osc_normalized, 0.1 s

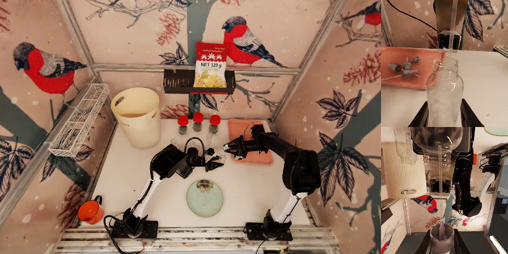R 333 -120 204, -3 99 -16, -100 -4 -3, 25. L 337 -112 64, 8 -100 -6, -100 -8 1, 35. Camera -153 78 916, 66 -1 -75, 1 -100 3

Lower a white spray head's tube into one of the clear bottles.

[-0.001, 0.000, -0.021, -0.002, 0.010, -0.001, 0.79, 0.000, 0.000, 0.000, 0.000, 0.000, 0.000, 0.71]
